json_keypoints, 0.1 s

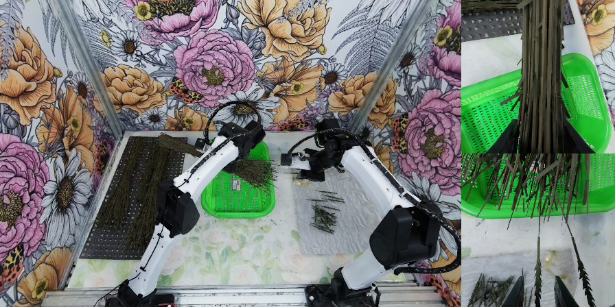R 348 -219 193, 30 30 -90, 95 -12 28, 32. L 421 50 186, 48 31 -82, 86 -38 36, 46. Camera -134 60 865, 65 -5 -76, -6 -100 2
{"right": {"points": [312.1, -255.3, 302.0, 323.6, -216.1, 186.3, 372.9, -222.2, 200.6]}, "left": {"points": [363.4, 12.5, 284.5, 449.1, 37.8, 197.8, 392.6, 62.5, 174.4]}}

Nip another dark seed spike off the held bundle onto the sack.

{"right": {"points": [312.1, -255.4, 302.0, 325.3, -216.4, 186.9, 370.7, -222.0, 200.0]}, "left": {"points": [363.4, 12.6, 284.6, 430.8, 45.9, 190.3, 411.1, 54.5, 182.1]}}
